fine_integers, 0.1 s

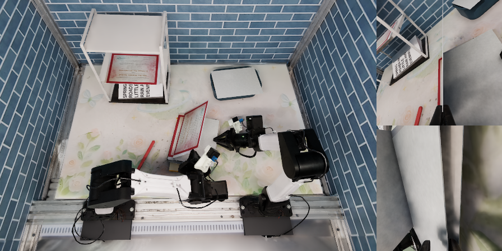R 279 -136 41, 21 84 -51, -17 -48 -86, 19. L 181 -23 152, 94 2 -35, -20 -79 -58, 2. Camera -123 17 963, 46 -3 -89, -2 -100 2
27882,-13599,4115,-20864,3030,-1160,1860,18147,-2285,15209,-21827,7298,-15103,177

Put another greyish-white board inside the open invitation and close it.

28006,-13994,4859,-20944,2694,-1386,1868,18123,-2282,15228,-21822,7316,-15095,0
